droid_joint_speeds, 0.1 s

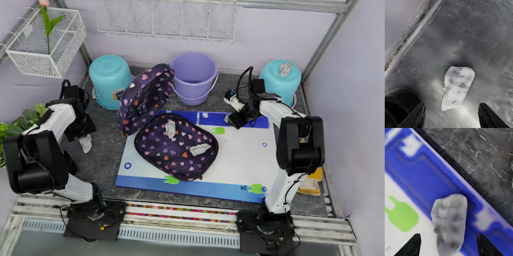R joints 9 107 74 -36 -16 -35, 408 -196 67, 29 33 -90, 73 -69 -1, 63. L joints 15 84 55 -47 -18 -23, 266 427 87, 13 34 -93, 67 -73 -18, 58. Camera -154 -32 865, 53 2 -85, 7 -100 2

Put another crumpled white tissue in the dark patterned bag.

[0.02, 0.08, -0.05, 0.15, 0.02, 0.01, 0.30, 0.00, 0.00, 0.00, 0.00, 0.00, 0.00, 0.37]
